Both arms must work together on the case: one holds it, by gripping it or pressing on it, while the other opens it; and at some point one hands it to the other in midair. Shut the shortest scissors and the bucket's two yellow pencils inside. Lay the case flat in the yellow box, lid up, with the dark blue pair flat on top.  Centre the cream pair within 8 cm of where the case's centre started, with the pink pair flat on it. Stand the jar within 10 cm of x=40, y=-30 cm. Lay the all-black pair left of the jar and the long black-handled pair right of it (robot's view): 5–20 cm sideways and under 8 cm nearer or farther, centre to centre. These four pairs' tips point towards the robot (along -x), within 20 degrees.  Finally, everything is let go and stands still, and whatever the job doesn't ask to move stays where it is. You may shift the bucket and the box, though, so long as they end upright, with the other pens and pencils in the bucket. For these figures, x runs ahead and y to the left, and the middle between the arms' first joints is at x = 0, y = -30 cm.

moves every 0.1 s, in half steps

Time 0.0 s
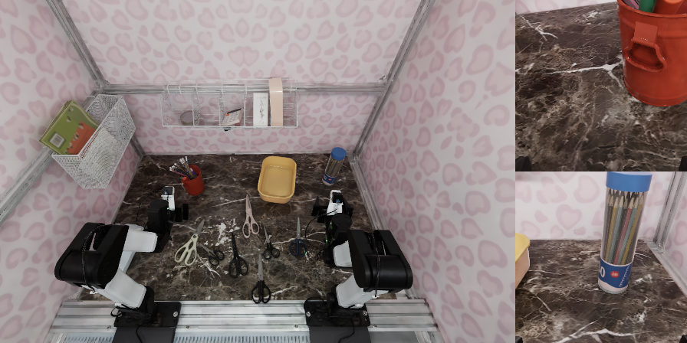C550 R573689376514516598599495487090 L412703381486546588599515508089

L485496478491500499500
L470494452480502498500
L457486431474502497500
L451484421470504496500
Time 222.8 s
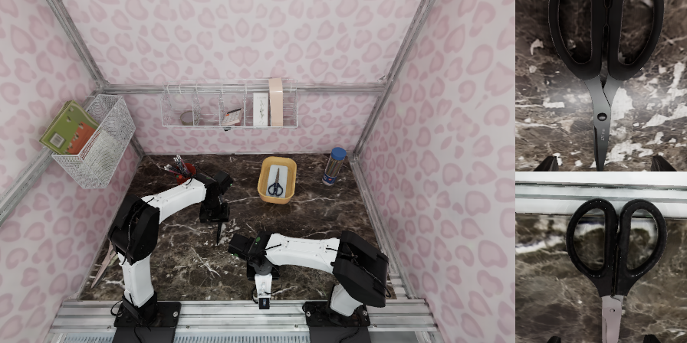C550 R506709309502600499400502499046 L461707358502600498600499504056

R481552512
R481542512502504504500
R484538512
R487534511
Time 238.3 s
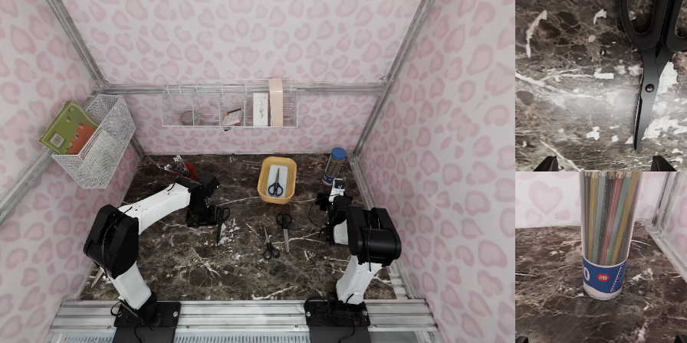C550 R581697391518527595598498482083 L451702353500600501600500508056

R503442518535492495505
R503444518534494494505
R508448518531494495500
R508450518531496495500
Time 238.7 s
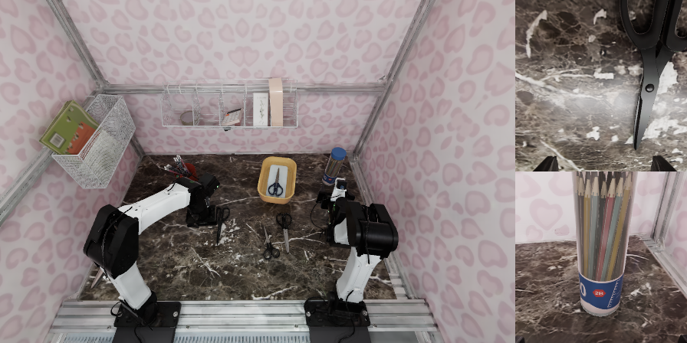C550 R583695393517518597598500482088 L451702353500600501600500508056

R506450517531494495500
R504454514528496495500
R499456509524496495500
R495456504519496495500
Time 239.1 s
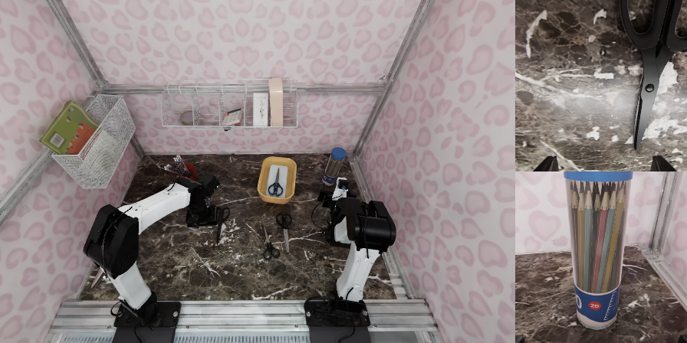C550 R584694395517513598598500482088 L451702353500600501600500508056

R495458504517496494500
R495462504516496496500
R495464504516496496500
R496468502514496496500
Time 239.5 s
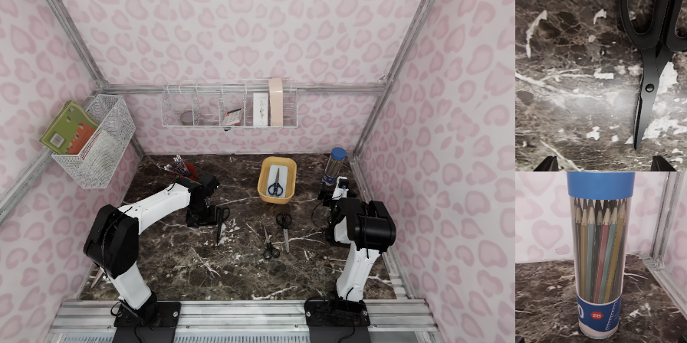C550 R584691396516508598599501483088 L451702353500600501600500508056

R497478501509498496500
R500488500
R500496500
hold
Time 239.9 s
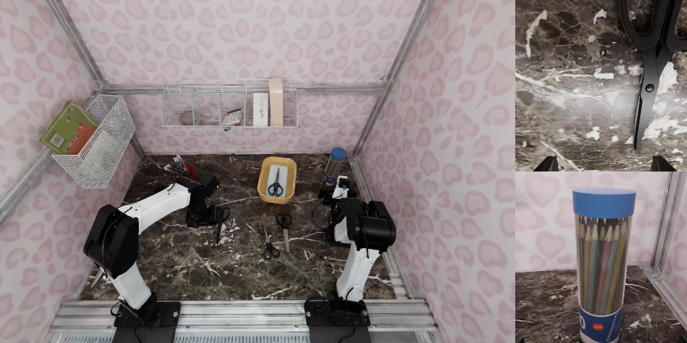C550 R583689396516504599599500484088 L451702353500600501600500508056

hold
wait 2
R504504514
R505504528
R509506549
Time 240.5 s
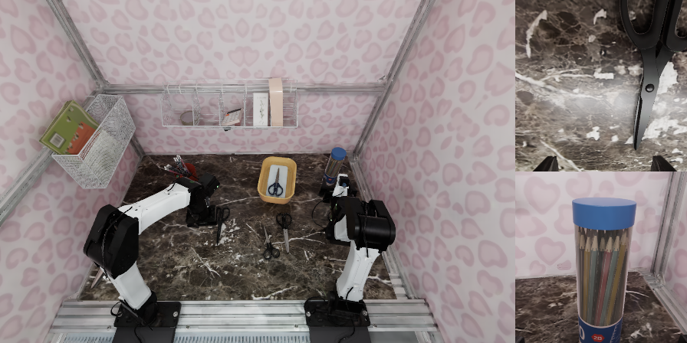C550 R584687399516502599599500484088 L451702353500600501600500508056

R510516559
R511524564492500502500
R511528564489500503500
R507530543487500502500
